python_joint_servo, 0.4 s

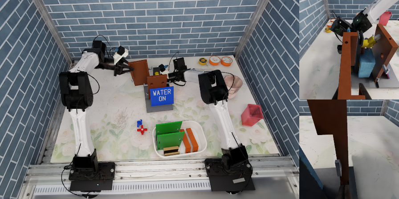R joints 17 151 111 -8 -70 -46, 499 8 42, -5 96 -26, 100 4 -1, 0. L joints -2 130 113 -51 69 68, 483 128 187, 8 -94 -34, -100 -8 -1, 24. Camera -179 35 836, 57 0 -82, -3 -100 -2
right.servo_j([0.300, 2.643, 1.944, -0.142, -1.217, -0.799])
right.gripper.move(0.000)
left.servo_j([-0.033, 2.270, 1.972, -0.897, 1.199, 1.188])
left.gripper.move(0.024)

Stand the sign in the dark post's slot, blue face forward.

left.servo_j([-0.032, 2.275, 1.972, -0.901, 1.219, 1.187])
left.gripper.move(0.000)
